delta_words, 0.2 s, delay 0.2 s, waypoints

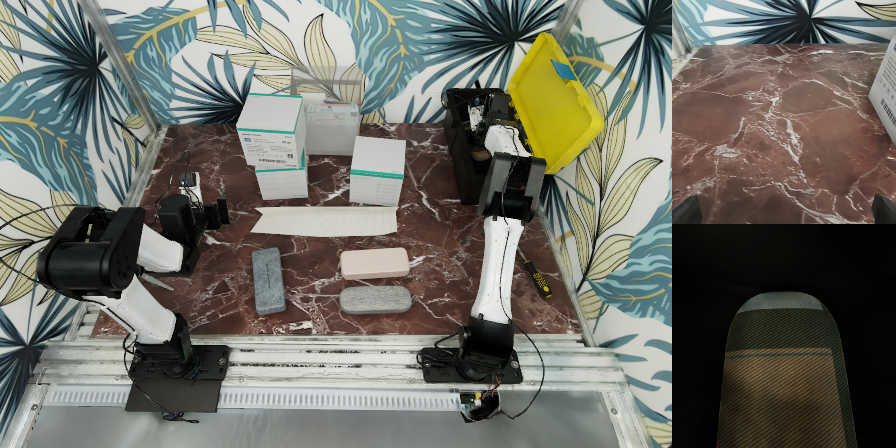R 418 806 849, 14 74 65, 97 -24 7, 58. L -338 748 585, -4 35 93, 100 2 4, 95. Camera 832, -1 83 56, 100 1 0

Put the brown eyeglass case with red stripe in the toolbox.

R up 3 away 7 tipaway 1 cw 1 tipright 1 close 6 L right 0
